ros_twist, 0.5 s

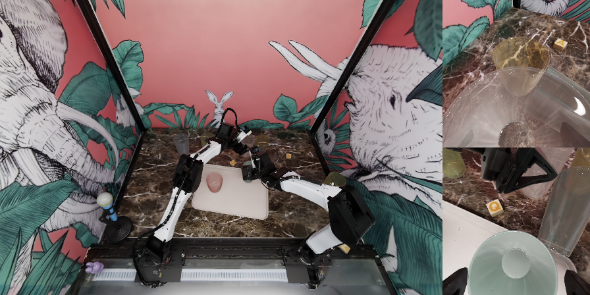R 363 -99 119, 66 19 -72, 26 -97 -1, 90. L 546 -89 92, 34 -80 -50, -91 -41 3, 80. Camera -127 64 882, 63 -1 -77, 0 -100 1

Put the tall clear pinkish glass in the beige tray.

right_twist: {linear: {x: -0.033, y: -0.073, z: 0.088}, angular: {x: 0.00, y: -0.01, z: -0.06}}
right_gripper: {position: 0.091}
left_twist: {linear: {x: 0.001, y: -0.001, z: -0.003}, angular: {x: 0.00, y: 0.00, z: 0.01}}
left_gripper: {position: 0.072}
